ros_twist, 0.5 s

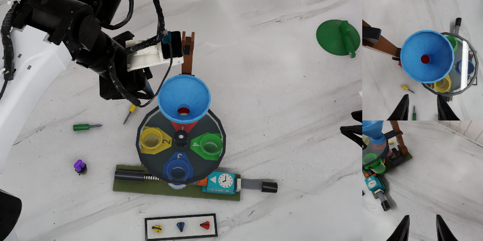R 274 -309 194, 51 58 -64, 74 -67 -3, 35. L 335 67 235, 3 -50 -87, -100 -10 2, 35. Camera -10 16 853, 41 -1 -91, -1 -100 1

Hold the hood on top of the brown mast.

right_twist: {linear: {x: 0.122, y: -0.050, z: -0.042}, angular: {x: -0.02, y: 0.04, z: -0.31}}
right_gripper: {position: 0.034}
left_twist: {linear: {x: 0.105, y: 0.096, z: 0.020}, angular: {x: -0.11, y: 0.05, z: 0.45}}
left_gripper: {position: 0.036}
